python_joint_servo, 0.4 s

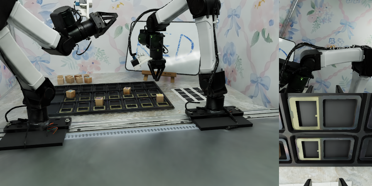R joints 29 102 76 -63 1 -62, 284 -150 84, 0 -1 -100, 100 1 0, 33. L joints -37 59 23 60 30 -38, 198 39 349, 30 -89 35, -90 -14 42, 28. Camera -756 90 373, 93 -15 -32, -16 -99 0
right.servo_j([0.502, 1.785, 1.320, -1.099, 0.010, -1.083])
right.gripper.move(0.033)
left.servo_j([-0.654, 1.025, 0.409, 1.043, 0.526, -0.668])
left.gripper.move(0.028)

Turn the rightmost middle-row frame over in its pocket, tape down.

right.servo_j([0.519, 1.799, 1.243, -0.999, 0.012, -1.063])
left.gripper.move(0.027)
